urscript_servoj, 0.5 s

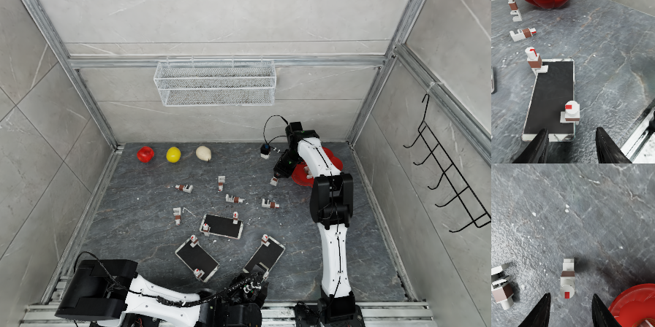R joints 8 134 122 -65 -16 -53, 501 -195 85, 17 30 -94, 88 -47 1, 40. L joints -94 100 45 7 -45 -36, 89 -96 74, 66 -53 -53, -63 -78 0, 44. Camera -122 -57 879, 65 0 -76, -1 -100 0
servoj([0.1331, 2.3335, 2.1233, -1.1342, -0.2780, -0.9325]) # right
rq_move(145) # right
servoj([-1.6451, 1.7410, 0.7934, 0.1277, -0.7809, -0.6288]) # left
rq_move(135) # left

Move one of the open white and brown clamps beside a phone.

servoj([0.1467, 2.3553, 2.0247, -1.0207, -0.2771, -0.9182]) # right
rq_move(146) # right
servoj([-1.6451, 1.7410, 0.7934, 0.1277, -0.7760, -0.6284]) # left
